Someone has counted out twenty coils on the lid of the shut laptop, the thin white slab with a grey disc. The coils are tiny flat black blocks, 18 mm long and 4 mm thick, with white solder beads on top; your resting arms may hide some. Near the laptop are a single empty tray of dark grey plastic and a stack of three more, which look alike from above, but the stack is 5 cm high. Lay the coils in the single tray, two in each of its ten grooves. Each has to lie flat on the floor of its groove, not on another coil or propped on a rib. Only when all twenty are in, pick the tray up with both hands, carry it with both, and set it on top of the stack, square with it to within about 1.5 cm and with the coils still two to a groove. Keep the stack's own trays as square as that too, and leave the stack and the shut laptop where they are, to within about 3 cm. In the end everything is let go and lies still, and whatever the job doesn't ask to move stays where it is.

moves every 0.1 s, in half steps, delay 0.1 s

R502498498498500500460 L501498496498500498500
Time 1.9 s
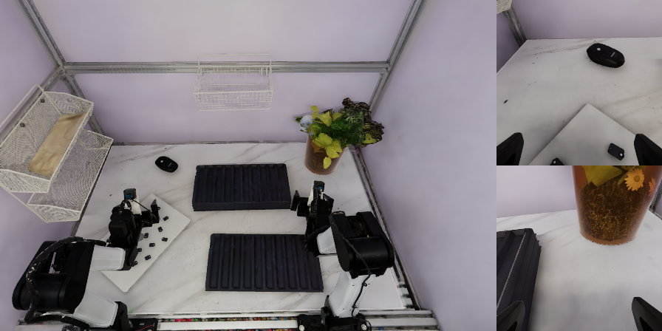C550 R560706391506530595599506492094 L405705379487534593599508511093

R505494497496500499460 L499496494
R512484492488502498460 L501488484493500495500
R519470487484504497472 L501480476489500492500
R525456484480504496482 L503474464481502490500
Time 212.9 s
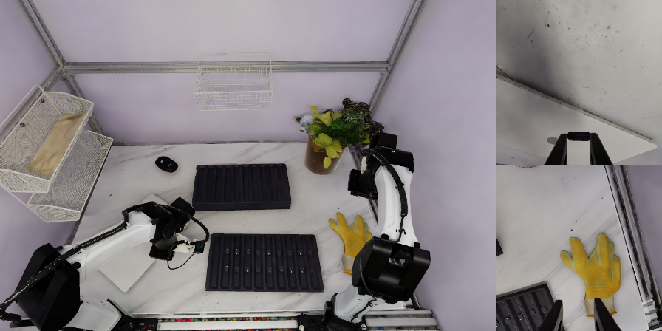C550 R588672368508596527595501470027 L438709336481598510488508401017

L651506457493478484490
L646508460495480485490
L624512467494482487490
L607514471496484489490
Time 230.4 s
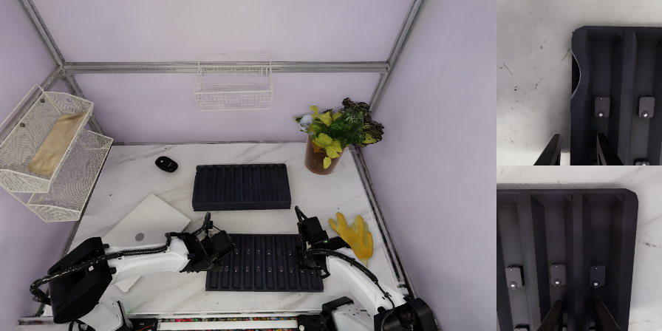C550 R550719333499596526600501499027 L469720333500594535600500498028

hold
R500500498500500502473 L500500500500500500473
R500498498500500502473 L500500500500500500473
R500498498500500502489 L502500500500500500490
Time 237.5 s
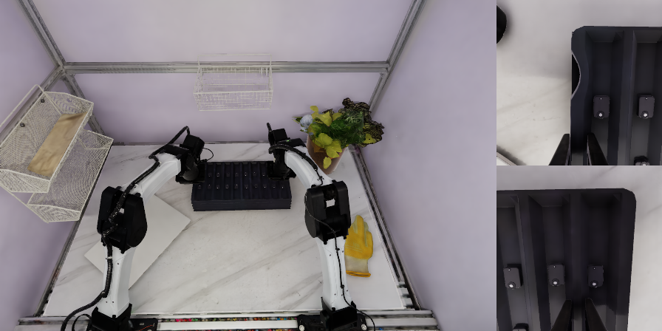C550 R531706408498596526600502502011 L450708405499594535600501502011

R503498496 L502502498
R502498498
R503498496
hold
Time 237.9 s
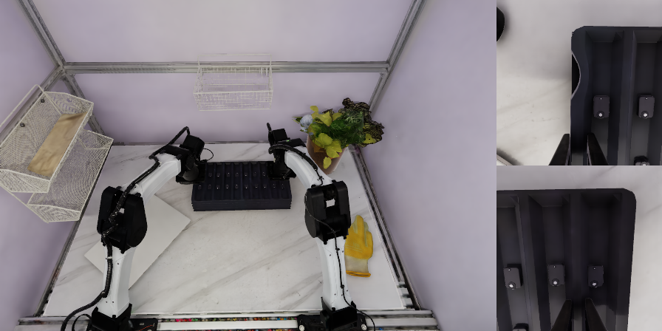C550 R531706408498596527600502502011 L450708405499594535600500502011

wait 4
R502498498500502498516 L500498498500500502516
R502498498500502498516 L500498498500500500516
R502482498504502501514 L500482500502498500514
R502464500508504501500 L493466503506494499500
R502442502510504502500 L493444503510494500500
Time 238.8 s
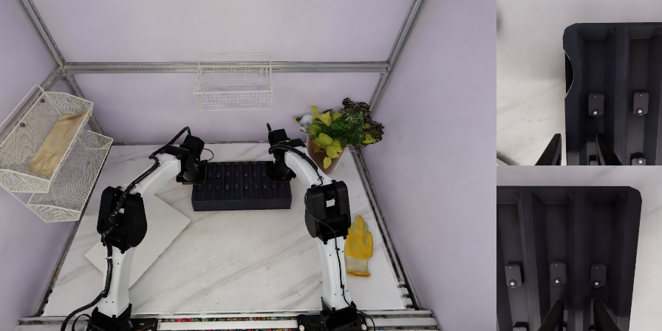C550 R531707408497597526600502504026 L451708405502594534600499499026

R501422504512506502500 L491422502513492498500
R502420502510506502500 L492410500513492498500
R502422500508506501500 L491408502510492500500
R505438495504506501500 L493426503508492500500
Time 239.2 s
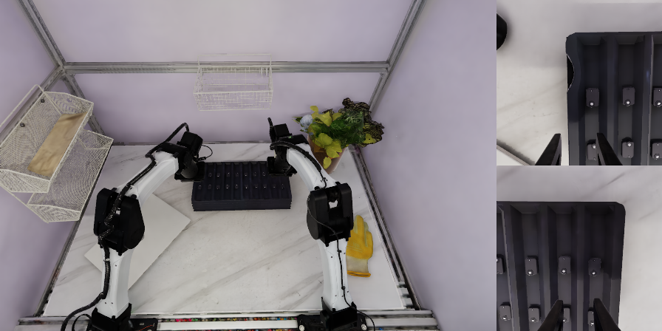C550 R531698409496595531600503504026 L451701405503593537600498498027

R505454493502506500500 L490446498504492501500
R505470493500506500500 L489468494502492502500
R505478495500506500500 L489474496502492502500
R503480496502506500500 L492476500504492503500
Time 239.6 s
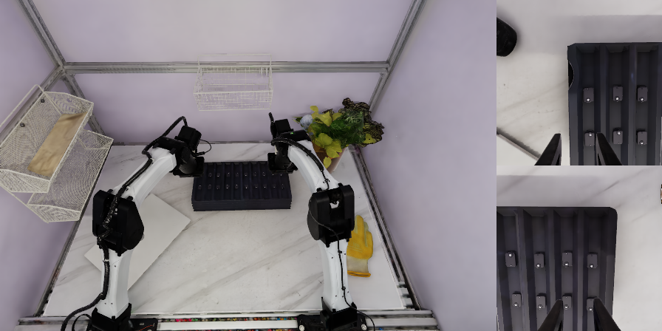C550 R531694408496595531600503504026 L451696405503593538600497498027

R504480499502506500500 L491474502504492501500
R504480501502506500500 L493474505506492501500
R502480500502506500500 L493474505506492501500
R502486502502506500500 L493476505506492501500
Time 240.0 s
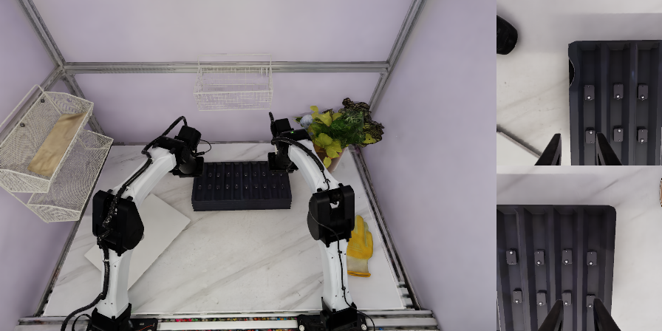C550 R531692408496595531600503504026 L451696404503593537600497498027

R504496499 L491482502504492501500
L494488501504494501500
L496494501
hold
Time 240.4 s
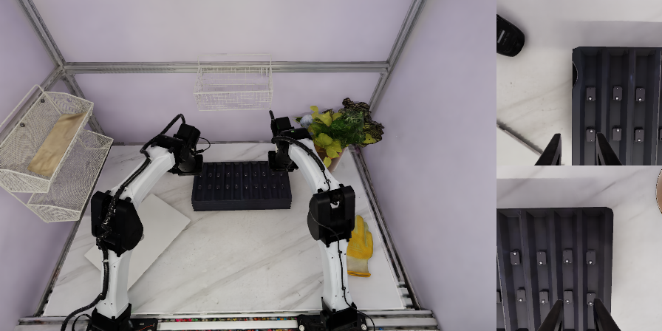C550 R531691408496595531600504502026 L450693405502592540600497501027

L500504500
L500506500
L500506500
L500506500
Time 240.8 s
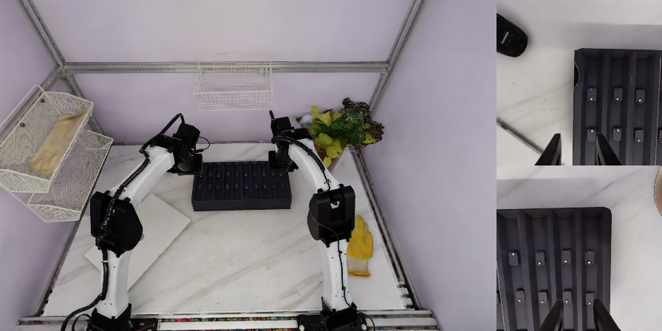C550 R531691408496595531600503502026 L450692405501592540600498502027

L502506500
L502506500
L500506500
L500506500
L500506500
L502504500
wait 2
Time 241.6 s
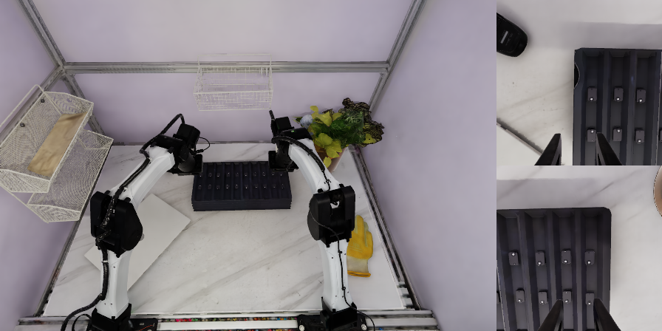C550 R531691408496595532600503502026 L450693405501592540600498502027

hold
hold
hold
hold
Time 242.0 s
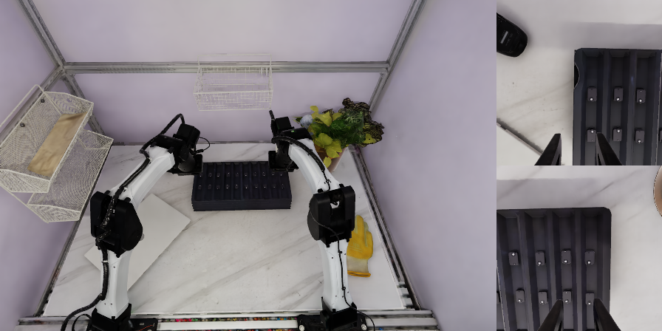C550 R531691408496595532600503502026 L450693405501592540600498502027

hold
hold
hold
hold
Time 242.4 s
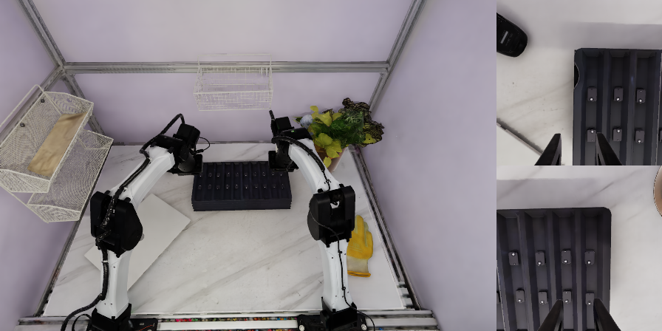C550 R531691408496595532600503502026 L450693405501592540600498502027

hold
hold
hold
hold
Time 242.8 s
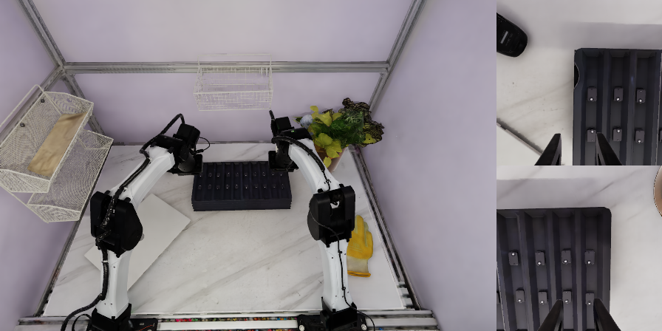C550 R531691408496595531600503502026 L450693405501592540600498502027

done
